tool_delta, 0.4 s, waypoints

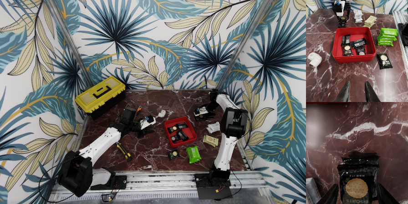R 405 848 540, -19 98 0, -22 -4 97, 59. L 8 720 360, 83 54 15, 19 -1 -98, 22. Camera 895, 2 78 62, 100 -2 0

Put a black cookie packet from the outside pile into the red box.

R502504495495501500496 L500500500500500500501
